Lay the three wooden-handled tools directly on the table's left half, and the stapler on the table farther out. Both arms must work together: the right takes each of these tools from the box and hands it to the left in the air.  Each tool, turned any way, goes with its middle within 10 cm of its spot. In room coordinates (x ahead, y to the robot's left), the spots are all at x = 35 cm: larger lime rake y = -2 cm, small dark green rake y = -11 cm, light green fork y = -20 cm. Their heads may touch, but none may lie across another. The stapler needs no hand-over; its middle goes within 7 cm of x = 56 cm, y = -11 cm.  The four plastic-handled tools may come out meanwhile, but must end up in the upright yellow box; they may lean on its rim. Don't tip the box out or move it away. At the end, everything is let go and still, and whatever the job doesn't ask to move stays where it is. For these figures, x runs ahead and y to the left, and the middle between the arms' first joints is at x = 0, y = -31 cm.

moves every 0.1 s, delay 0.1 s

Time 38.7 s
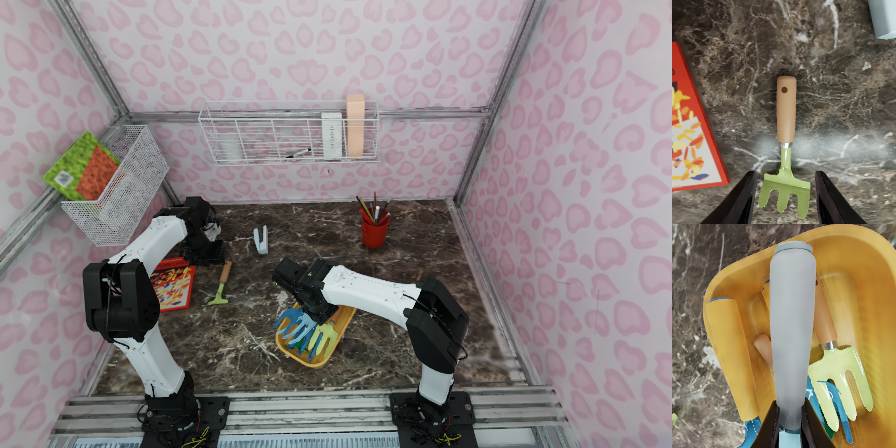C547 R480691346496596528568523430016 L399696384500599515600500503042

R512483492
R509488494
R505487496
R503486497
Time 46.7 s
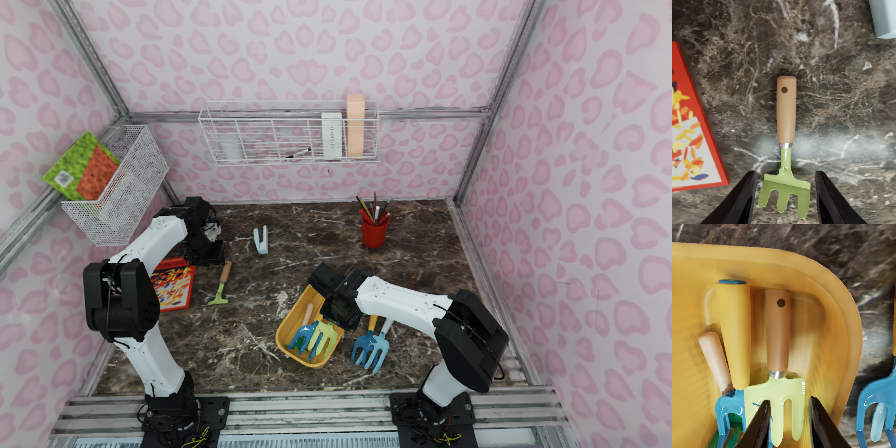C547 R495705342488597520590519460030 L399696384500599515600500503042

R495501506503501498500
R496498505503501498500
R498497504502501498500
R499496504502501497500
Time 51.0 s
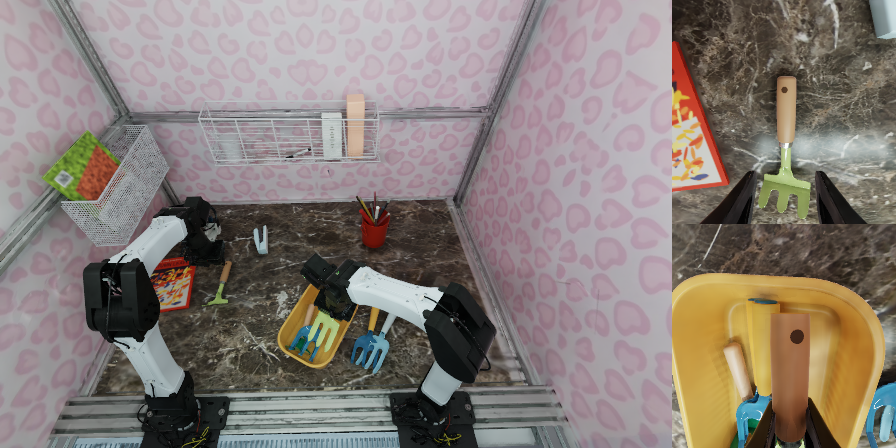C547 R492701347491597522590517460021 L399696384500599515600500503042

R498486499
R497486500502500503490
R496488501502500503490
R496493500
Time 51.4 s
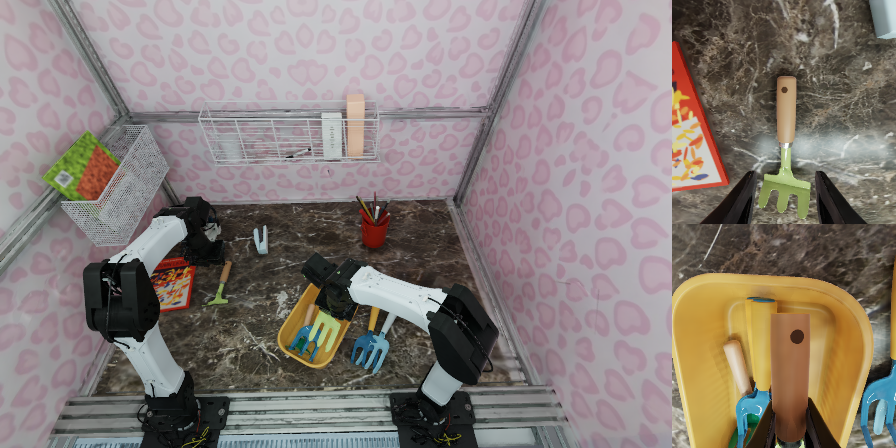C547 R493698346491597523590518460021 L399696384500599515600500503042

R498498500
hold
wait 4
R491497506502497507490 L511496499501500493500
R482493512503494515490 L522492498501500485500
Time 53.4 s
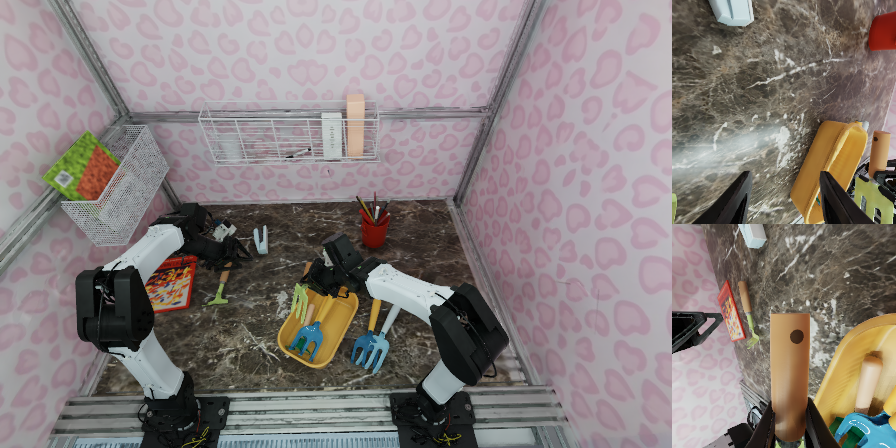C547 R469687362425562523560578483021 L428688380565574518574433509048

R465478519511487531490 L544470496505501468500
R466477519511488531490 L544469496506501468505
R475479513509490524490 L545468496506501468506
R485482506508493516490 L545466498507501468500
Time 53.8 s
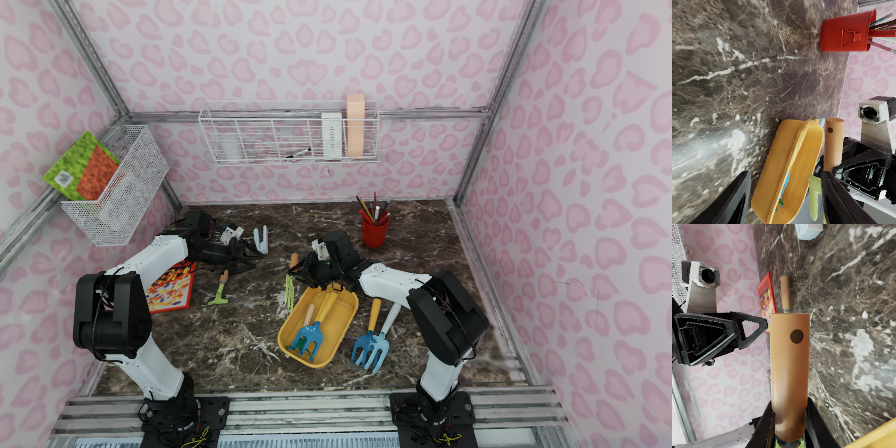C547 R460685368411541519540591491021 L439685378582554520553416510053

R492484501507495511490 L546470502507501473500
R496489500506496507490 L543474506508501479500
R497494500505497505490 L536477508508502485500
R498497500504498504490 L529480508508501490500
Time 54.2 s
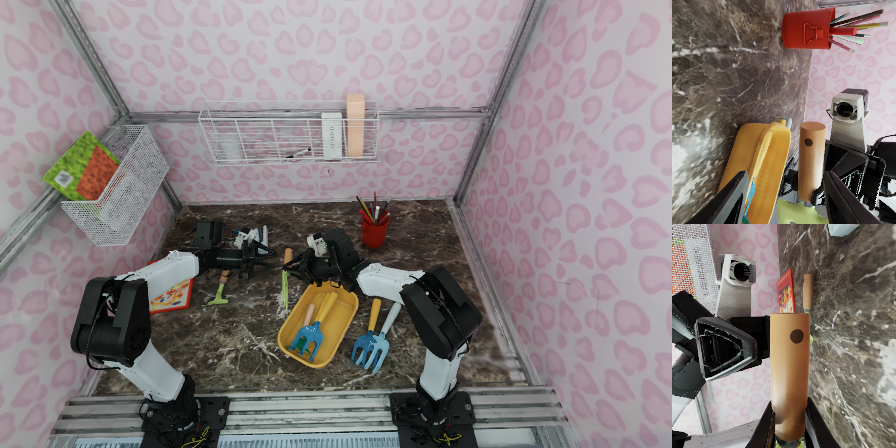C547 R458681368408534517534594495021 L452683379590537522536407510054

R499499501503499503490 L524486507506501493500
L520495504504501495500
L517501503502501497500
L513502502
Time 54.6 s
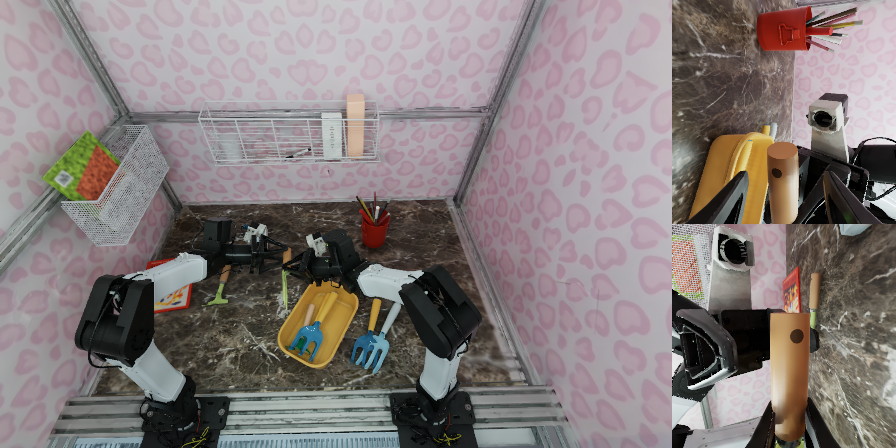C547 R458680368407531517531595498021 L457680381592532522531405506054

L512501502
L510500501503500499500
L510500502503500499500
L510501502503500499500
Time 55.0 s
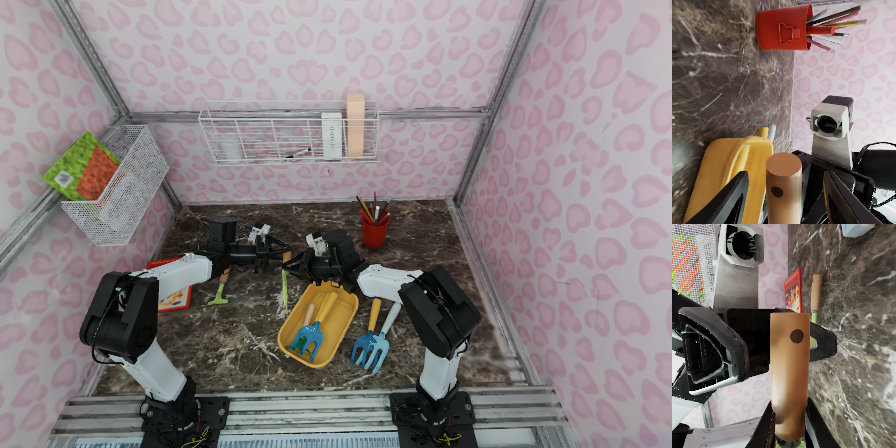C547 R458680369406530517531595498021 L460680381592531522531405507054

L509501501503500499500
L507500501503501499460
L505499500503501500460
L504499500503501500464
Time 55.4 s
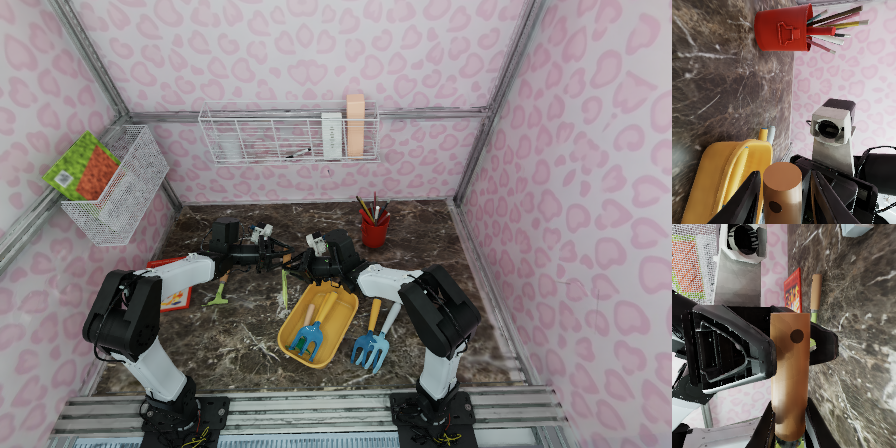C547 R458680369406530517531595498021 L461681382592531522531405507029

L504497499504501499479
L504497499504501499479
L504497499503501499479
L504497499503501499490
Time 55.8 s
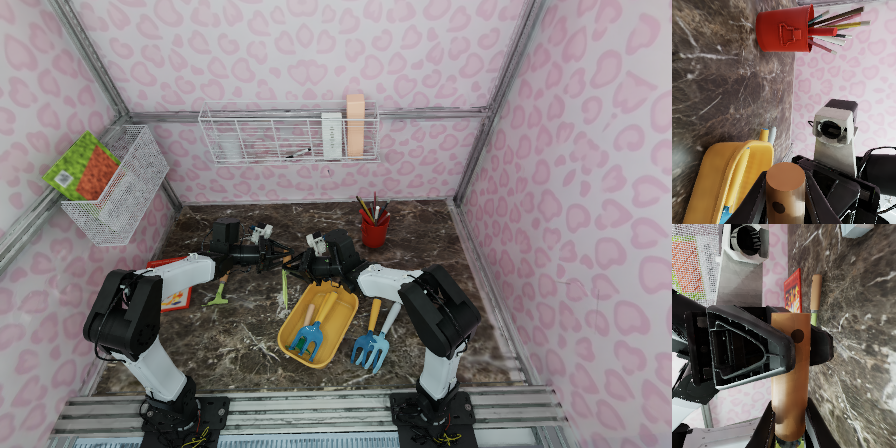C547 R458680369406530518531595499021 L462681382592531523531405507022

L503498499
L503498499
L503498499
L503497499
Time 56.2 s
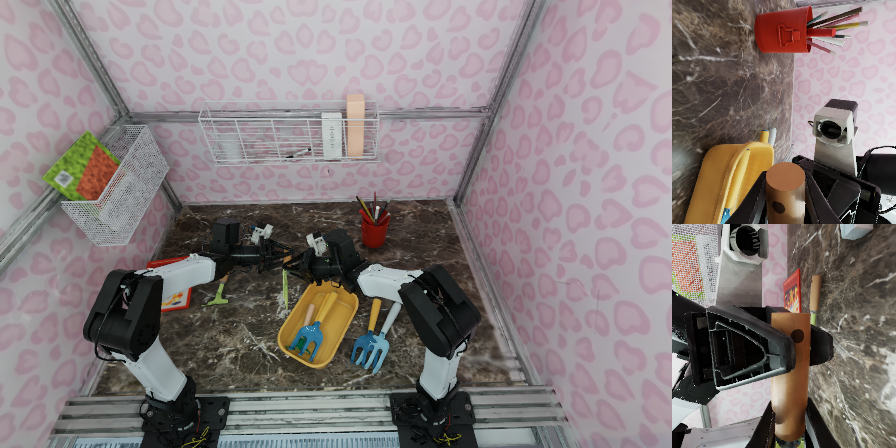C547 R458680369406531518531595499021 L462682382592531523531405506021

L502497499
L502497499
L502497498
L502498499
L502498499
L502497499
L502497499
L501497499
R500500499499500500518 L501498499
R500500499499500500518 L501498499
R500500499500500500516 L501498499
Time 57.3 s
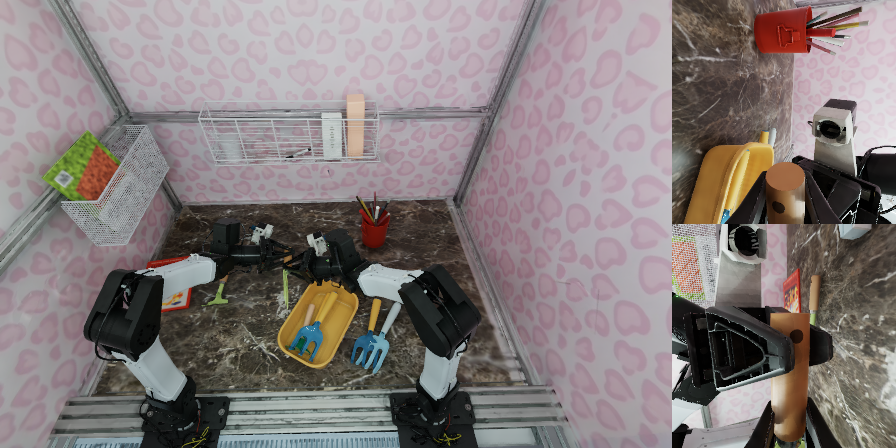C547 R458680369407531518531595496037 L464681381593530522530405503021

L494502502
R500499500503499499500 L491503504497497501490
R500499500504498499500 L491504504497497502490
R515498497503499495500 L481503501497497505490
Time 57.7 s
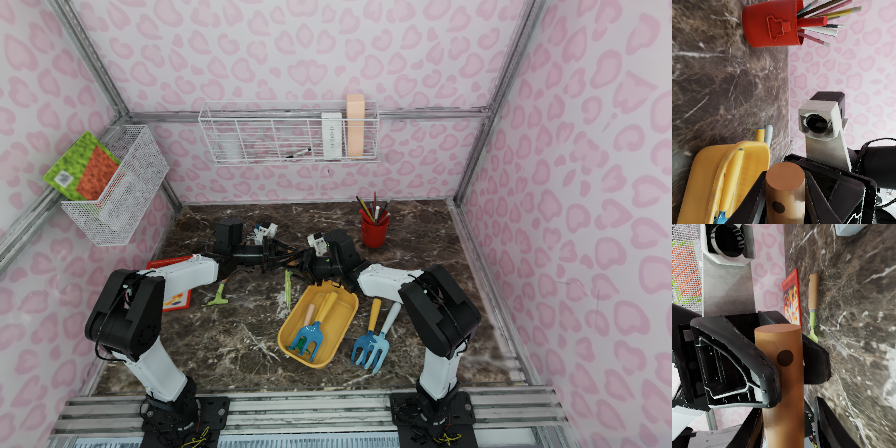C547 R458681369407531517531595495038 L464680381593529521529404502021

R529496496502500492500 L472502498498498509490
R534494495501501491500 L471498497499499509490
R541496495500502486500 L479499499500501515490
R542504493498502481500 L489507499499502520490
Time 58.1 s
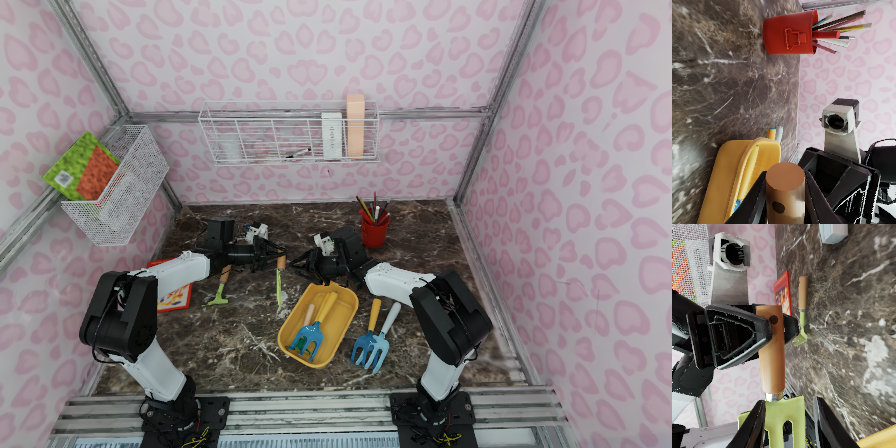C547 R466679368410538519538592497038 L455681383590536523536407504021

R546511492495502475500 L492516501498501526490
R548509494496503473500 L492528501496500529490
R549507495496504473494 L491537500493500531490
R551509492496504472494 L490540501492499532490
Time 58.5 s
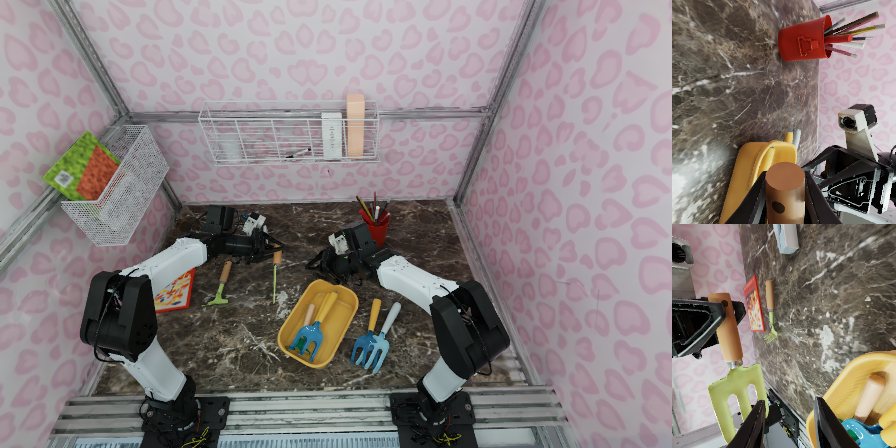C547 R479682367422559520559581492036 L454681385581554524556417500021

R552510491495504471495 L488537501493499533490
R553509491495504471500 L487534501494499533490
R554508491495504471500 L486533501495499533490
R555507491496504471500 L484533502495499534490
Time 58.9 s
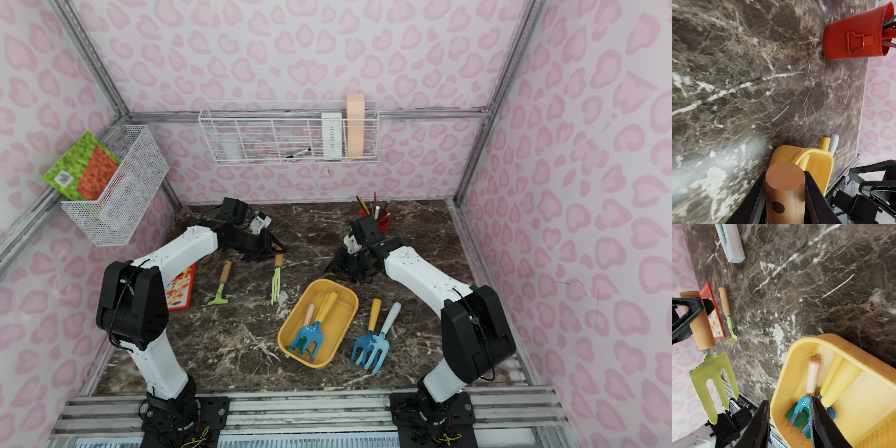C547 R493685366441578520577562486031 L453688388563574522576435502021

R555506490496504471500 L483532502494499534490
R555504490496504471500 L482531502494499534490
R556503491496504471495 L481530501495498534490
R557503492495504471495 L480529500495498534490
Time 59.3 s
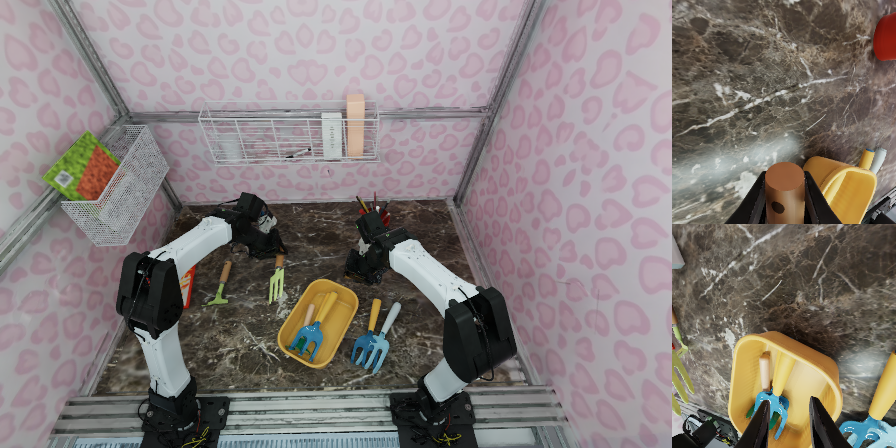C547 R505688365461590519589542482030 L452693391544588520589455502021

R542502493496503479500 L480530500495498535490
R528501495497502486500 L479530501495498535490
R515501496498501492500 L479539499496498531490
R510500498498501495500 L479546497496498528490
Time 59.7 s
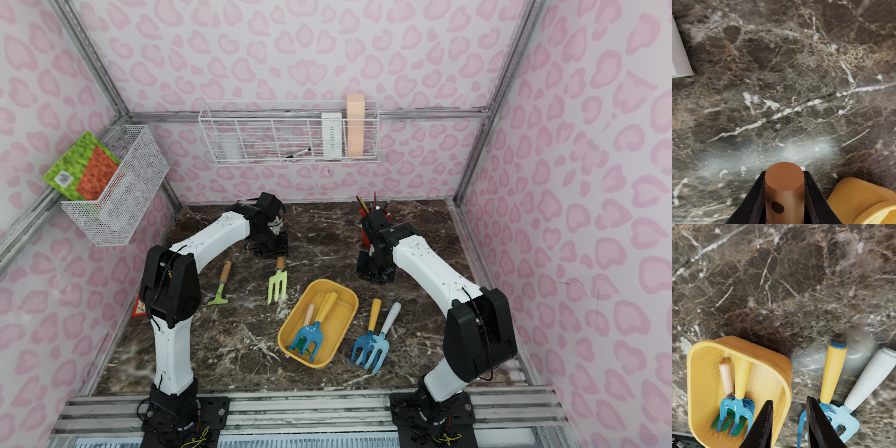C547 R515688364479596518595525479026 L450700394520596518598480502021

R507499499499501497500 L481550495496498521490
R506498500 L484551495497498515490
R505498500 L487541495498498510490
R503498500 L490529496499498508490
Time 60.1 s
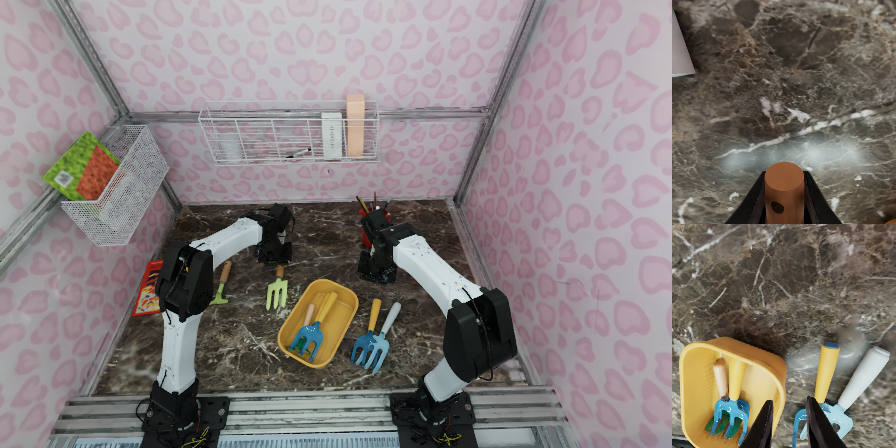C547 R517688364481597518595522479026 L448713393505599515600495502021

L493516499500498506521
L493511498500499506521
L492511495499499507519
L491512493498498507500
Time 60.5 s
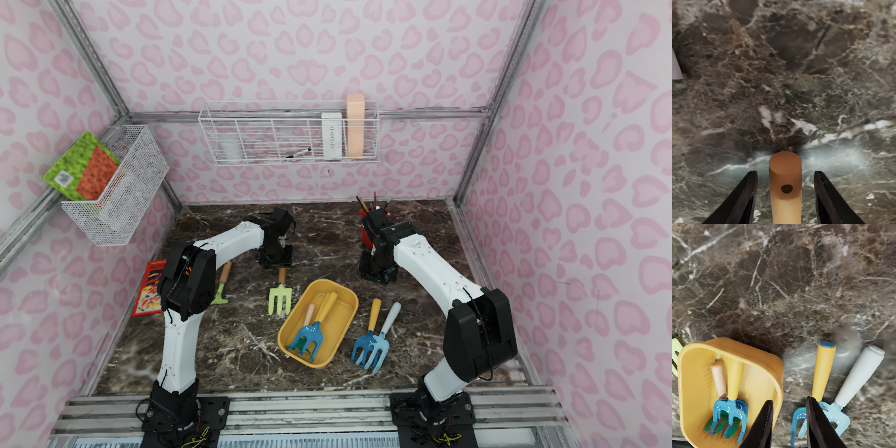C547 R517688363482597517595521478026 L448716394505598517600495502041

L490512492497498507500
L491511492497499507500
L492510492497499506500
L494509493497499505500
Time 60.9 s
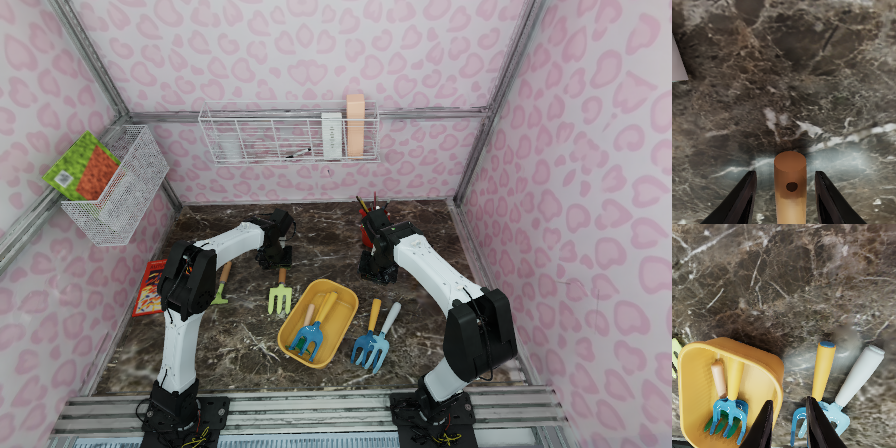C547 R517688363482597518595521478026 L446717394502598518600498502041

L496506494497499503500
L497488494
L499470493
L500469496
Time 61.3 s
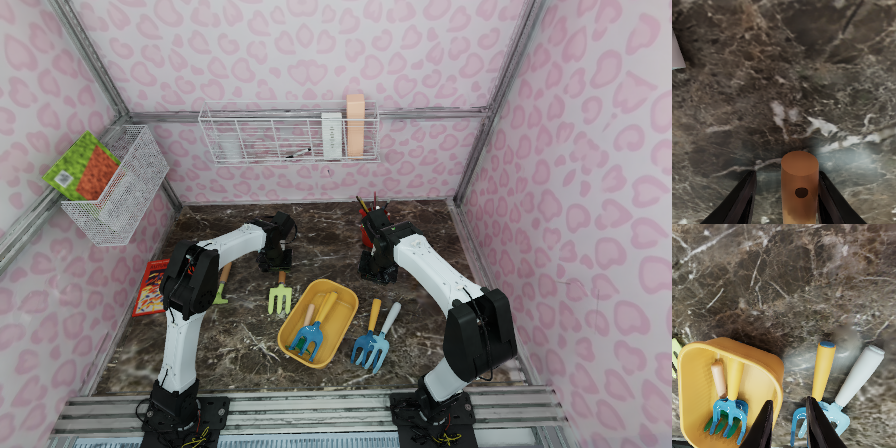C547 R517688363482597517595521478026 L445719392498599514600501503041

L503456497
L504445497504500498500
L505435496505501498500
L512439486508504498500
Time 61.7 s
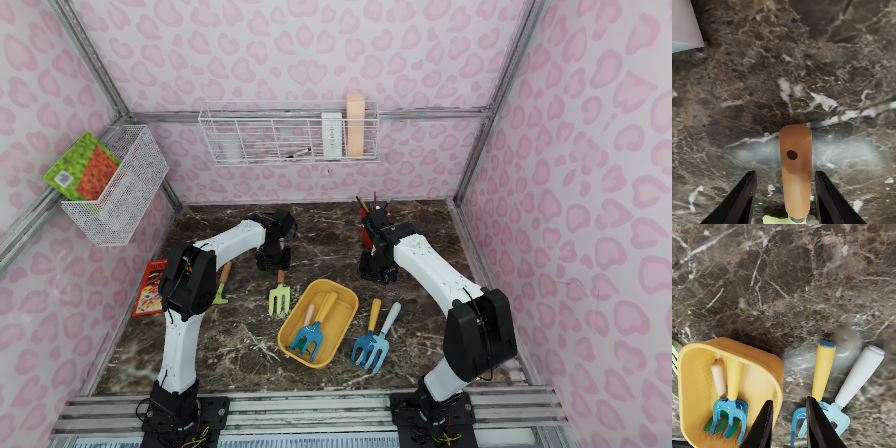C547 R517688363482597517595521478026 L445712390496599512600503503041

L517450474508507499500
L519462466508508500500
L521475464508509500500
L521484466509509500500
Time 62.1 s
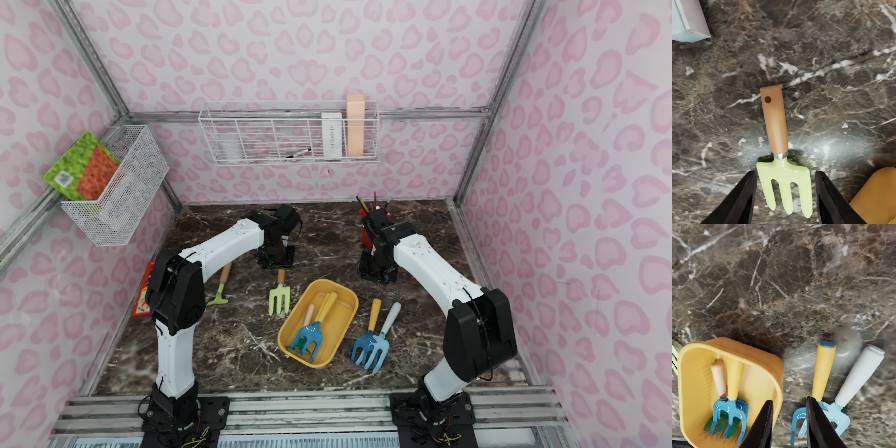C547 R517688363482597517595521478026 L452700379496598517600505493041

L522487467510509500500
L518485484511506498500
L520484486512506497495
L521484484513506496495
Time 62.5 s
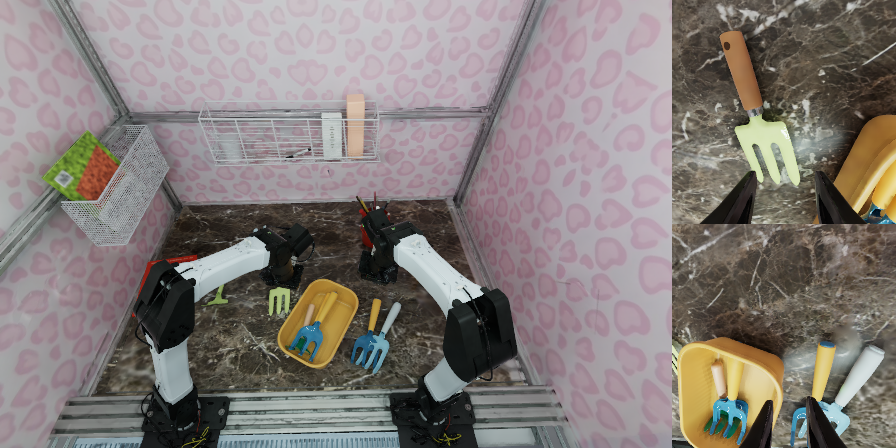C547 R517688363482597517595521478026 L457701368494598521598509483041

L523486476513508497500
L521484483511506496500
L522484485511506496500
L522485483512506496500
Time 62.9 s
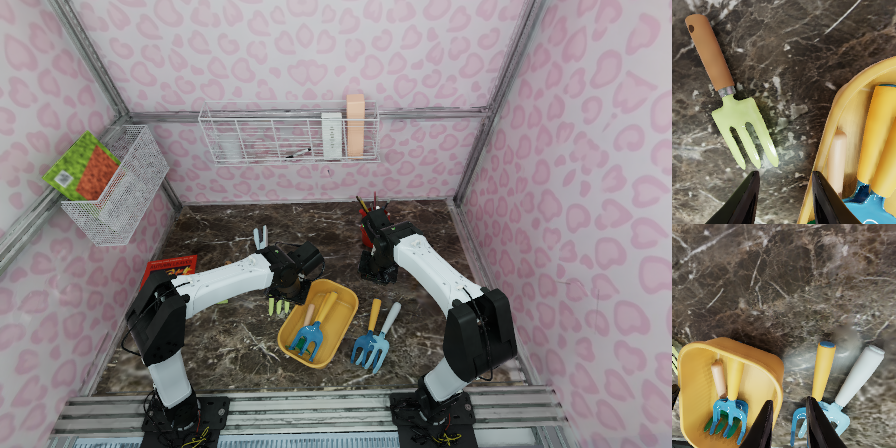C547 R517688363482597517595521478026 L464701359495596529596512474037

L523487475512507497500
L521485481510506496500
L521484483510506496500
L519485485510505496500
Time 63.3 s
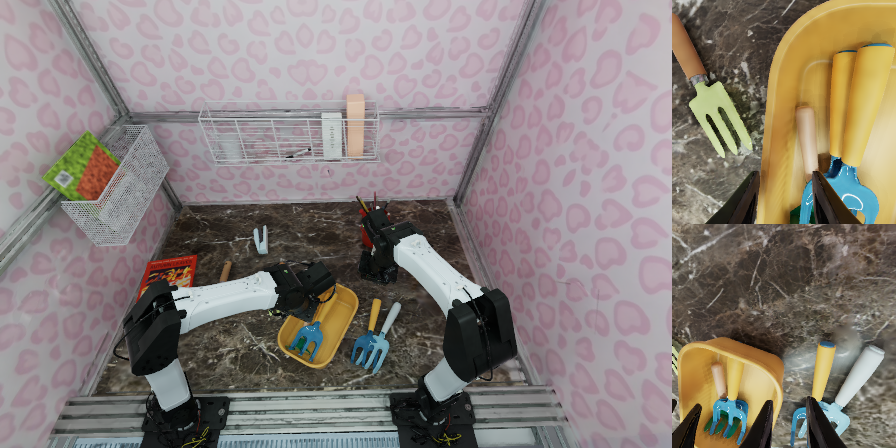C547 R517688363482597517595521478026 L470701350496594535592516466037

L519487481510505496500
L520487480509506496500
L514485491508503495500
L511490500507501495500
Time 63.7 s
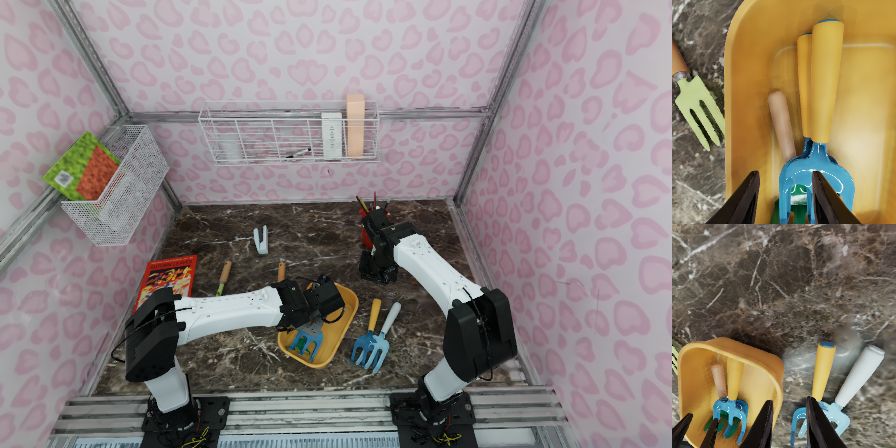C547 R517688363482597517595521478026 L474702342497592540589520459037

L509495504506500495500
L509498504505501495500
L510500502505502495500
L511500503504502496500
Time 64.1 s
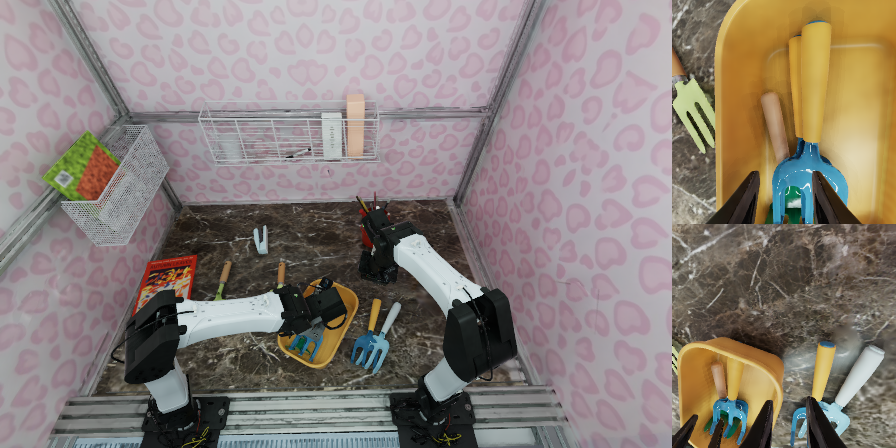C547 R517688363482597517595521478026 L476703342499590543589521459037

L511501503504502496500
L511501503504502496500
L510503502504502497500
L509502502503502498500
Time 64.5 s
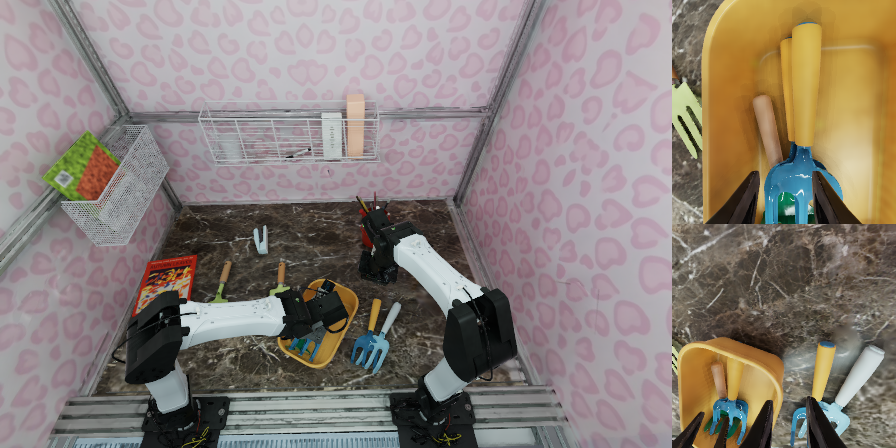C547 R517688363482597517595521478026 L477704341500589545588521458037

L508499504503501497500
L506497504502501497500
L505495504502501497500
L505495504502501497500
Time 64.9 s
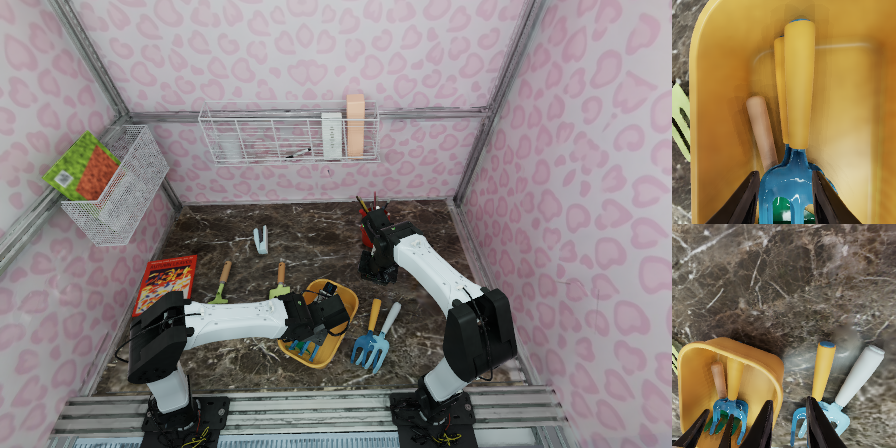C547 R517688363482597517595521478026 L478706341500589546588521458037

L505495504502500498500
L504495503
L503496502
L503496502
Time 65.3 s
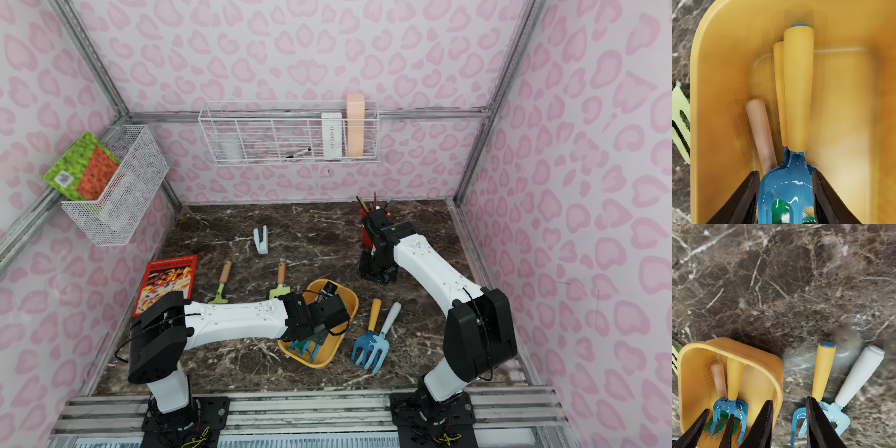C547 R517688363482597517595521478026 L478705342501588547588521458037

L503497502
L502497501
L502497501
L502497501
L502497501
L501498500
hold
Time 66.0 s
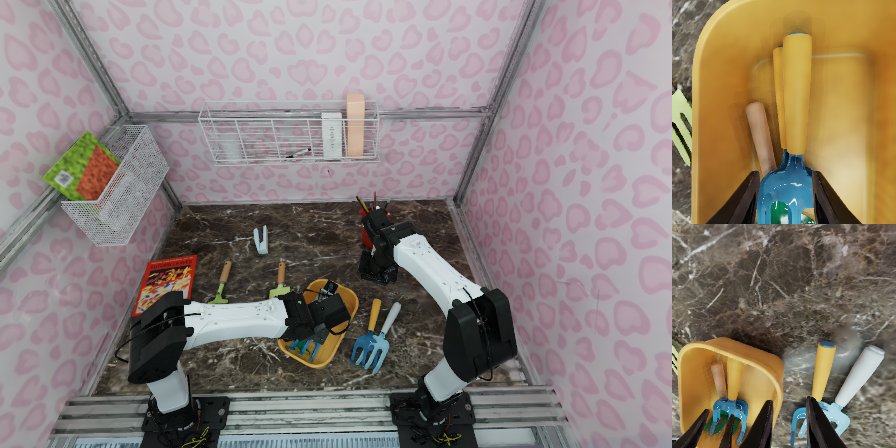C547 R517688363482597517595521478026 L479705342502588547588521458037

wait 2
L503511506
L506522512500498500500
L506530516
L503535517
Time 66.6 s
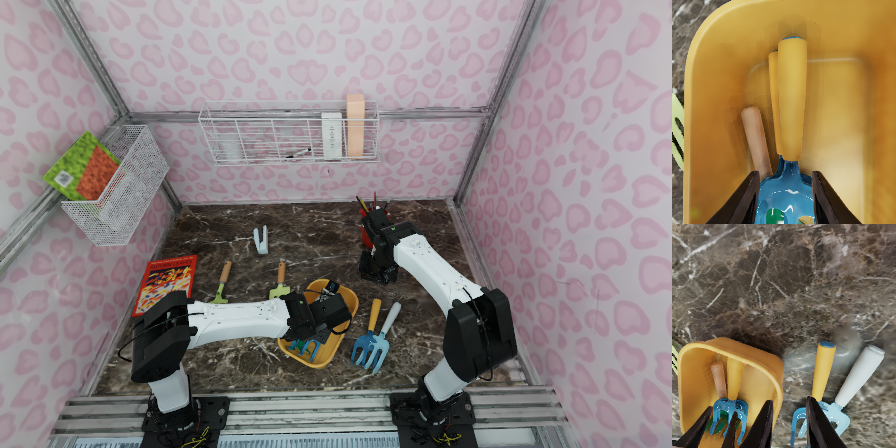C547 R517688363482597517595521478026 L481708344502588547588521458037

L501528515
L500523511
L499519506499501500492
L498516503499501501492
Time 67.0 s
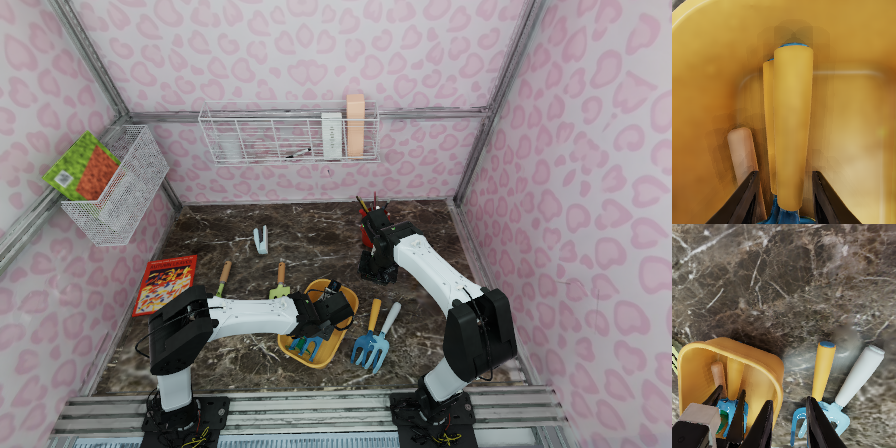C547 R517688363482597517595521478026 L482713348502587548589520459036

L496514501498500501495
L495513500
L494513499497500502470
L494513499497500502471
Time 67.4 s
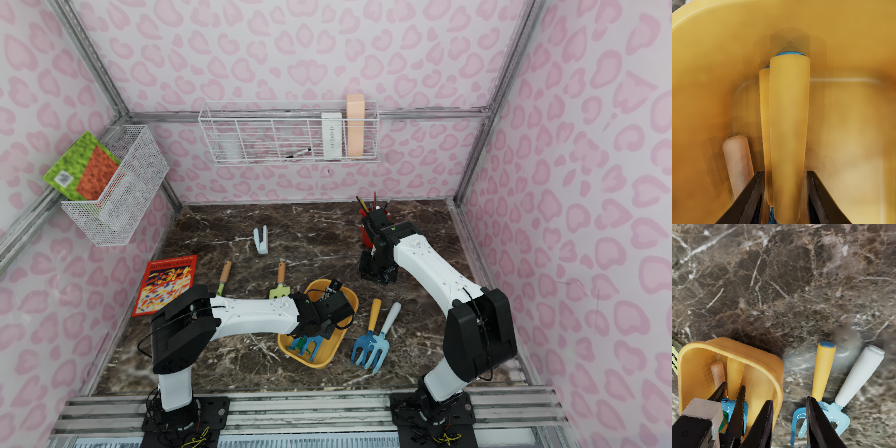C547 R517688363482597517595521478026 L482714349503587550589520459018

L494514498497500502483
L495514497497500502483
L495514497497500502483
L494504492497500502490
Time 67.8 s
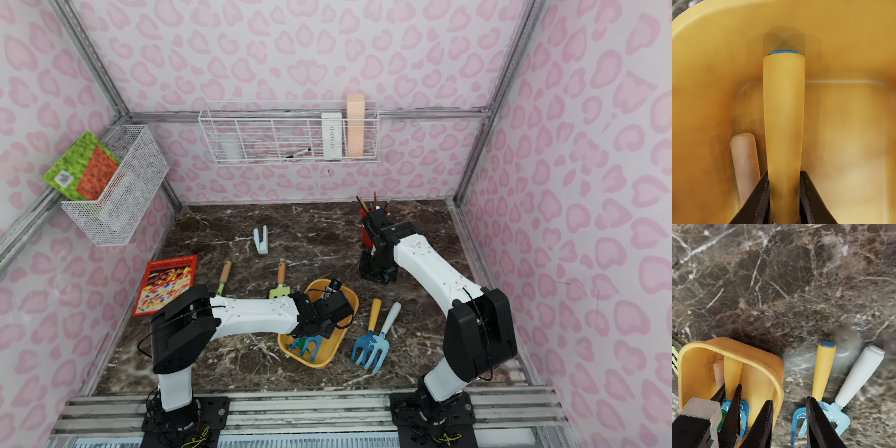C547 R517688363482597517595521478026 L482714349503587550589520459018

L494494488496500502490
L494478488496500502490
L494462489497500502490
L496447491
L499435493
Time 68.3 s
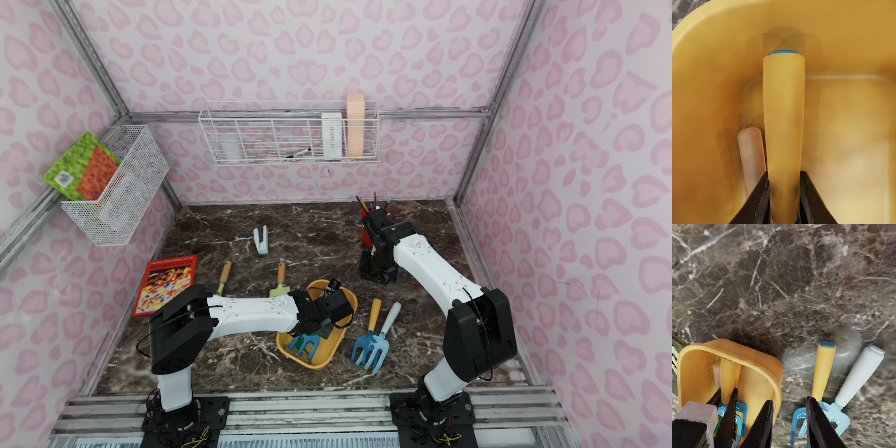C547 R517688363482597517595521478026 L481709348500588547588523459018

L499449494
L497468493
L494486492
L496491493
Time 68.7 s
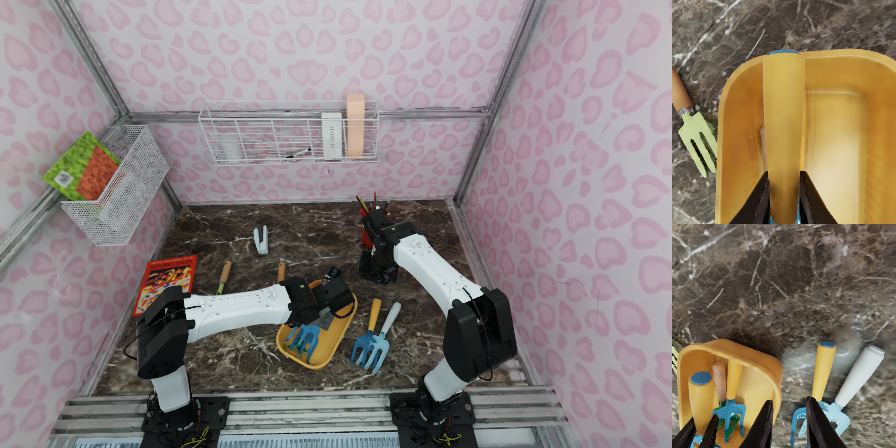C547 R517688363482597517595521478026 L481698348501588548588522459018

L499490494
L502490496
L503490498500499496490
L504491501501499496490
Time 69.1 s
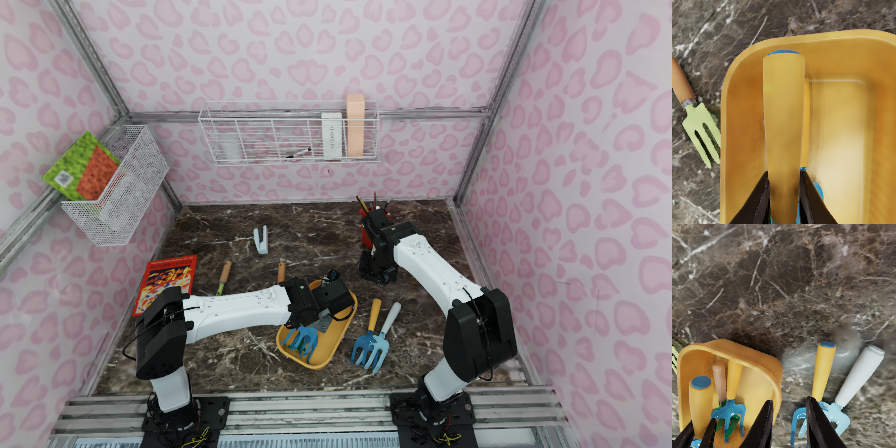C547 R517688363482597517595521478026 L480698347499588547588522459018

L503494501
L502498501
hold
hold
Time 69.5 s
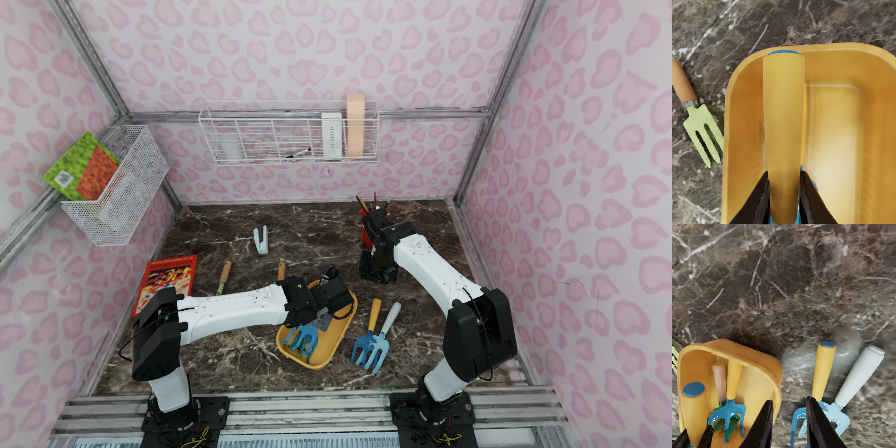C547 R517688363482597517595521478026 L481696347501588547589520459018

hold
R489504494500502499500 L486500501498501498490
R477507488500504498500 L471499501497501495490
R470510483499505497500 L460498501496501493490
R469513481499507497500 L455497504496500492490
R473516482499510496500 L460499504495502491490
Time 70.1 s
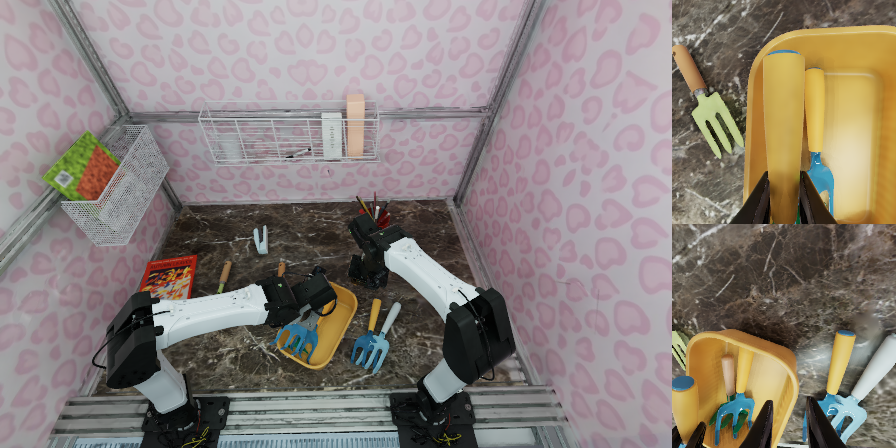C547 R508688358482597517595521478026 L469693346507589545591513461018

R475517483500511495500 L464503501495503492490
R474517484500512495500 L463504500494504492490
R473517484501512495500 L463503500494505492490
R475516485501512495500 L464503500495505492490
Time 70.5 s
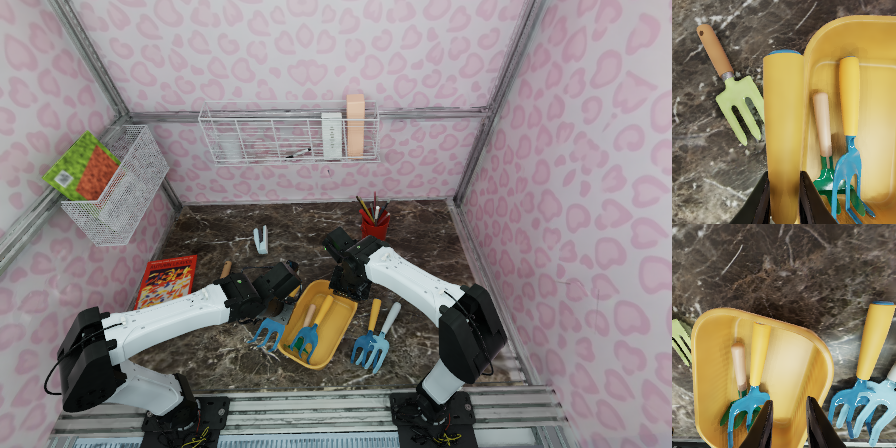C547 R499692352486598516594518473026 L457692347513590541593504462018

R474515486501511495500 L464503499495506492490
R475512488502511496500 L468504498495506492490
R476509492503511496500 L472505498495507493490
R481505495504509497500 L479506497495507494490
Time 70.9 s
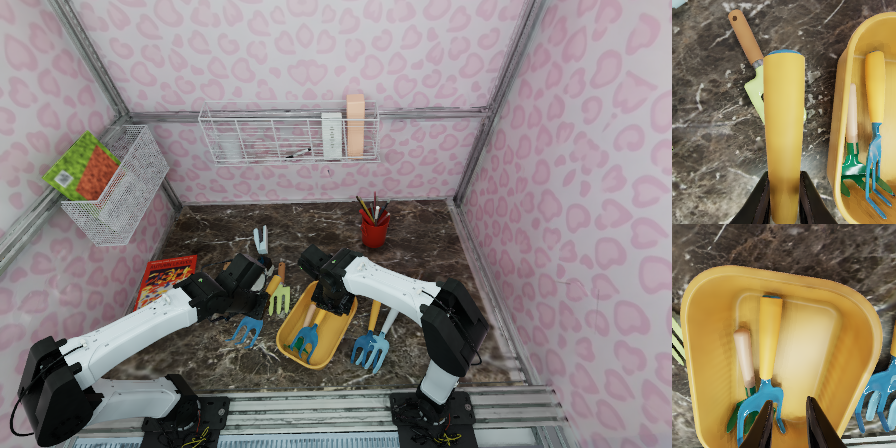C547 R488697345491598515593514466026 L442690349522589539593493465018

R487507499504508498500 L490509494495508497490
R492510500503507498500 L498510493495507499490
R494511502503505498500 L502510493496506500490
R495512501503504497500 L501510494497505500490
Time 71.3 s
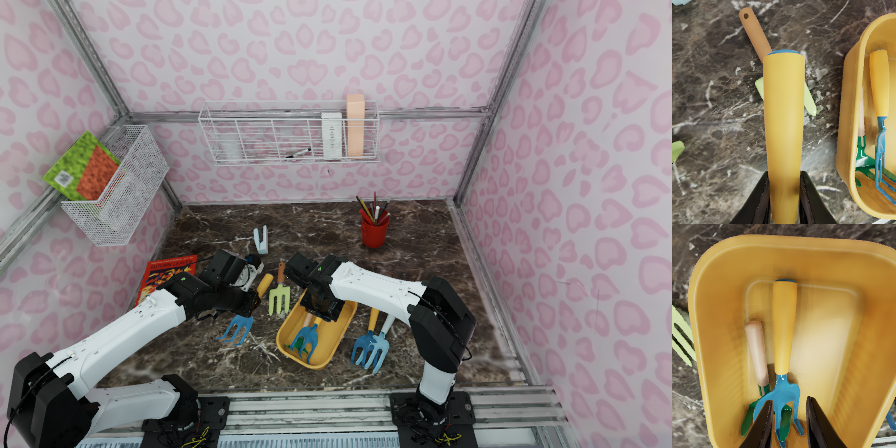C547 R484699344493598516591513460026 L439690349526589537592489462018

R495510501503503497500 L501509496497504500490
R496510501503502497500 L500509496497503500490
R497509502503502497500 L501507497
R497509502503502498500 L500506499
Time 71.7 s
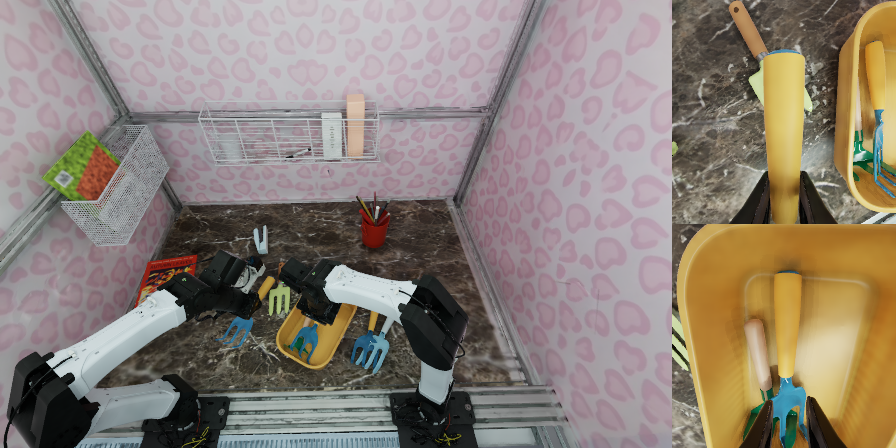C547 R482702343494598516590513459026 L440691347527590534591488459018

R497507502503502498500 L500504500
R499505502503501498500 L500502501
R501504502503501497500
R502503502503501497500
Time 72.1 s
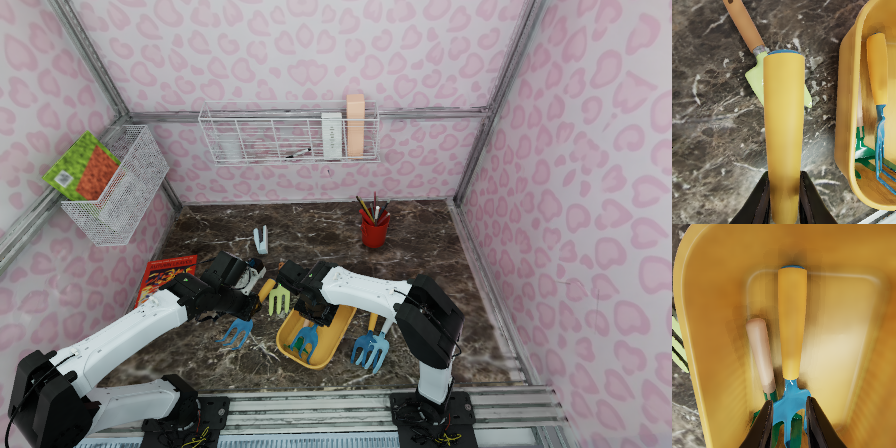C547 R480703343494598517590513458026 L440692347527591533590488459018

R503503502503501497500
R503503502503500498500
R502502502
R503502501
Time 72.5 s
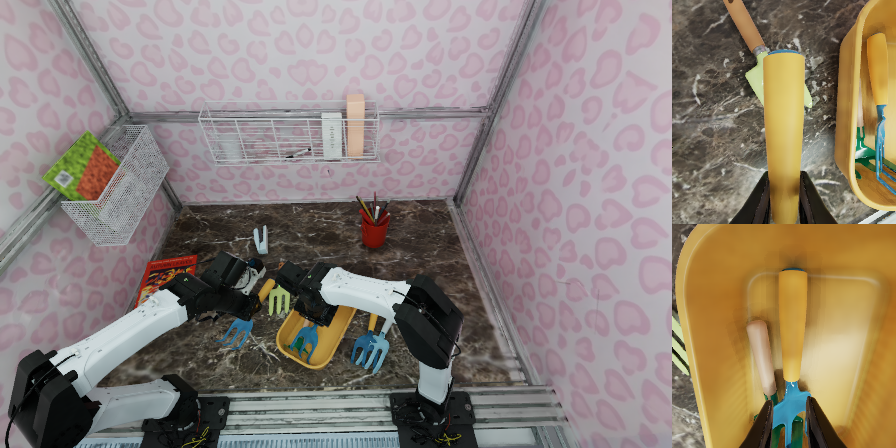C547 R480703344494598519590513458026 L440692347527591533590488459018

R503503499
R503503498
R503502498
hold
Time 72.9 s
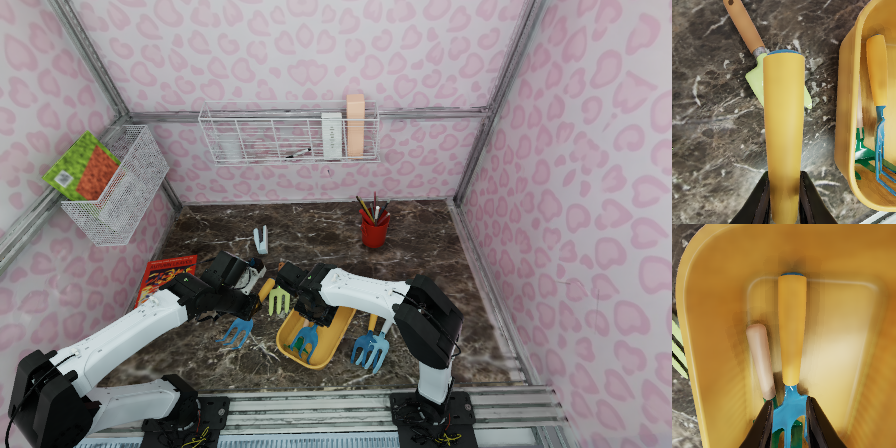C547 R481704344496598520590513458026 L440692347527590533590488459018

hold
hold
R501508499496499507500
R501517499492497514500
R497528499491497515500
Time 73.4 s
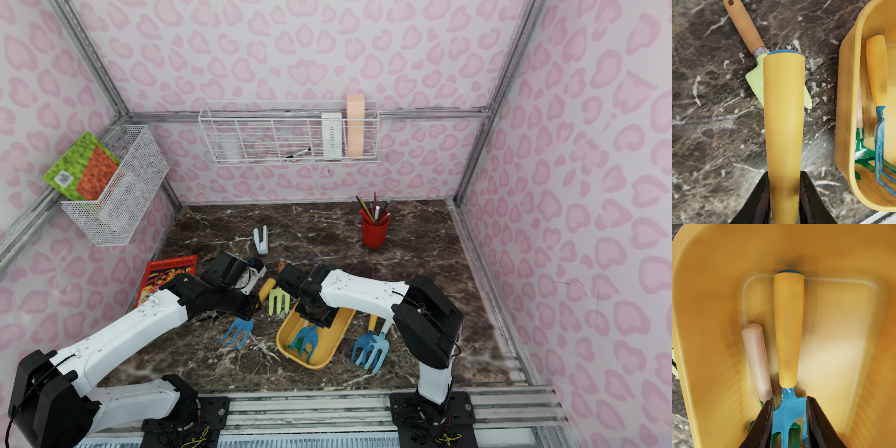C547 R482707343495598518590512458026 L440692347527590533590488459018

R488528505494497516500
R479519506498496514500
R479516505499496511500
R484511504499497508500
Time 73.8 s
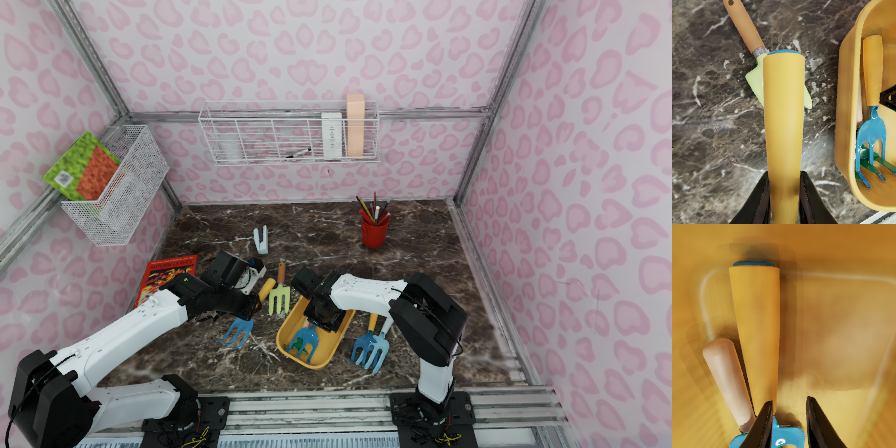C547 R482715344486598512589518458026 L440692347527590533590488459018

R489512501498498505500
R493513499497498503500
R496513498497498502500
R498513497496499501474
